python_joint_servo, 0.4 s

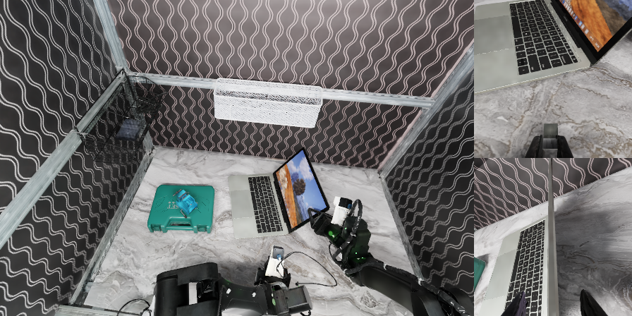R joints 12 86 31 35 -13 30, 398 -185 127, 85 40 -34, 17 -82 -54, 45. L joints -76 111 59 -9 -58 -56, 236 -40 58, 88 -3 -48, -5 -100 -2, 13. Camera -60 76 876, 67 5 -74, 11 -99 3
right.servo_j([0.214, 1.500, 0.538, 0.609, -0.220, 0.530])
right.gripper.move(0.045)
left.servo_j([-1.325, 1.942, 1.029, -0.154, -1.007, -0.985])
left.gripper.move(0.013)

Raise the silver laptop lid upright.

right.servo_j([0.215, 1.499, 0.532, 0.616, -0.219, 0.530])
right.gripper.move(0.000)
left.gripper.move(0.007)
